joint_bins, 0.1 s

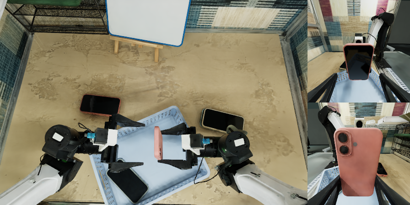R joints 28 90 23 70 -63 2, 217 -23 190, -2 100 2, 100 2 -1, 74. L joints -25 79 25 58 66 -3, 218 39 223, 0 -100 2, -100 0 2, 93. Camera 150 -4 756, 32 1 -95, 3 -100 -1

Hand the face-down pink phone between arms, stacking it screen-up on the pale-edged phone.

128 128 128 128 128 128 170 123 129 129 128 121 128 255
